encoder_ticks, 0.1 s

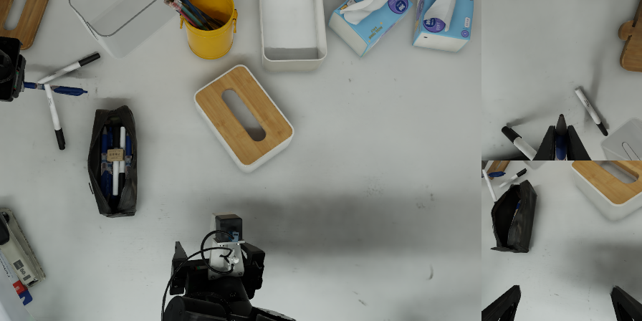R joints 75 93 59 -24 35 66, 189 42 125, 68 28 -68, 11 -95 -28, 88. L joints 10 135 125 -73 -1 -74, 477 387 88, 11 3 -99, 99 -11 11, 10. Camera 153 6 868, 23 -2 -97, 0 -100 2
2904,3101,2718,1774,2452,2794,88,2159,3585,3473,1212,2040,1203,10

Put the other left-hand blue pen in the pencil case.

2904,3101,2718,1774,2452,2794,89,2146,3535,3459,1190,2036,1236,5
